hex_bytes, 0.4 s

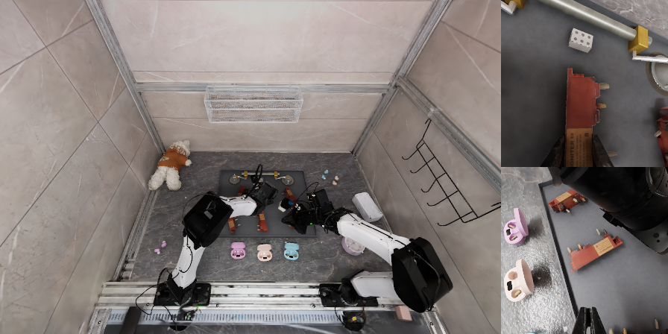R 149 788 371, -70 68 21, 34 5 94, 4. L 70 867 538, 16 73 67, 93 -34 15, 23. Camera 902, 1 77 64, 100 -1 0

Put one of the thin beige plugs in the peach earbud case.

67130D8C45406BBA57FFF807804803800800800CED
